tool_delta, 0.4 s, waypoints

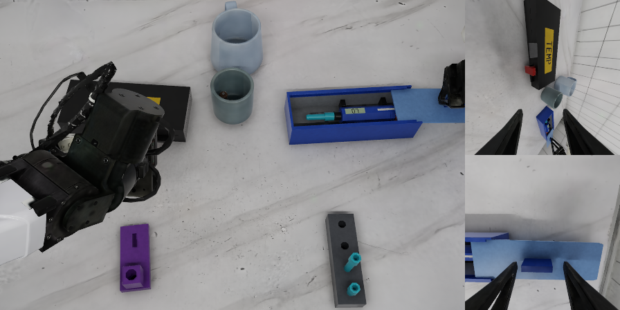R 381 637 450, -4 95 31, 100 3 6, 68. L -135 572 333, 6 70 71, 5 -71 70, 60. Camera 703, -1 88 47, 100 1 0

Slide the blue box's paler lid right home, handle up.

R498490506500500499501 L500500500500500500500
